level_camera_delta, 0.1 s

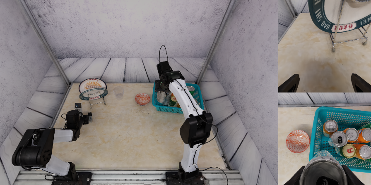R 145 636 598, 4 84 54, 100 -2 -4, 57. L -395 814 523, -13 50 86, 99 6 11, 88. Camera 884, 0 75 66, 100 1 0

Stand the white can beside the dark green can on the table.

R472458460511481503459
